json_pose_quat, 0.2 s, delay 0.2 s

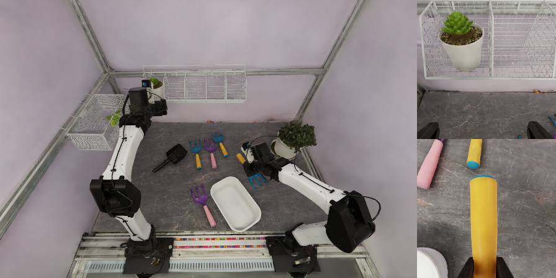R 327 -146 123, 52 23 -82, 41 -91 1, 19. L 526 292 363, 92 -2 -40, -2 -100 1, 80. Camera -112 50 868, 64 0 -77, -1 -100 0
{"right": {"position": [0.327, -0.146, 0.123], "rotation": [0.059, -0.933, -0.201, -0.291], "gripper": 0.019}, "left": {"position": [0.526, 0.292, 0.363], "rotation": [0.009, 0.837, -0.004, 0.548], "gripper": 0.080}}

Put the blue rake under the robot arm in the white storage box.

{"right": {"position": [0.215, -0.078, 0.148], "rotation": [0.069, -0.924, -0.303, -0.222], "gripper": 0.000}, "left": {"position": [0.493, 0.199, 0.261], "rotation": [-0.007, 0.917, 0.031, 0.398], "gripper": 0.067}}
